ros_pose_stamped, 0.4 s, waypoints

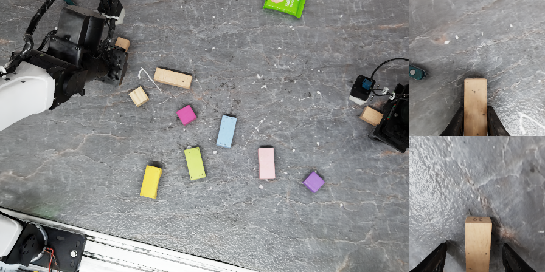R 379 -305 15, 4 16 -99, 96 -28 -1, 65. L 391 247 17, 49 -6 -87, -12 -99 1, 24. Camera 141 0 755, 17 4 -98, 23 -97 0
right_pose: {position: {x: 0.3790, y: -0.3050, z: 0.0147}, orientation: {x: -0.797, y: -0.598, z: -0.063, w: 0.055}}
right_gripper: {position: 0.0651}
left_pose: {position: {x: 0.3911, y: 0.2469, z: 0.0168}, orientation: {x: 0.965, y: -0.057, z: 0.256, w: 0.019}}
left_gripper: {position: 0.0240}

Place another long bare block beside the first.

right_pose: {position: {x: 0.3817, y: -0.3050, z: 0.0163}, orientation: {x: -0.797, y: -0.598, z: -0.067, w: 0.052}}
right_gripper: {position: 0.0645}
left_pose: {position: {x: 0.3911, y: 0.2469, z: 0.0202}, orientation: {x: 0.965, y: -0.057, z: 0.256, w: 0.019}}
left_gripper: {position: 0.0138}
